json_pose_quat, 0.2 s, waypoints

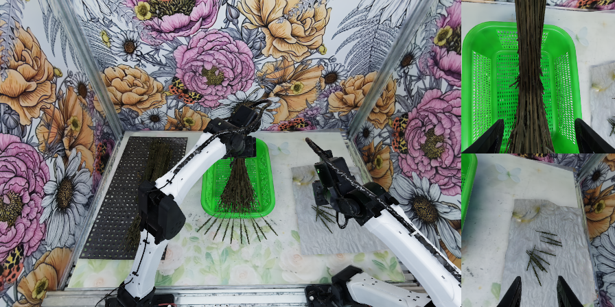R 262 -277 236, 66 -25 -71, -5 -96 29, 37. L 424 -19 227, 50 -21 -84, -11 -98 18, 75. Camera -134 60 865, 65 -5 -76, -6 -100 2
{"right": {"position": [0.262, -0.277, 0.236], "rotation": [0.146, 0.924, 0.027, 0.352], "gripper": 0.037}, "left": {"position": [0.424, -0.019, 0.227], "rotation": [0.101, 0.958, -0.030, 0.265], "gripper": 0.075}}

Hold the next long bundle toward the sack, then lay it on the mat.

{"right": {"gripper": 0.038}, "left": {"position": [0.424, -0.010, 0.231], "rotation": [0.082, 0.960, -0.007, 0.268]}}
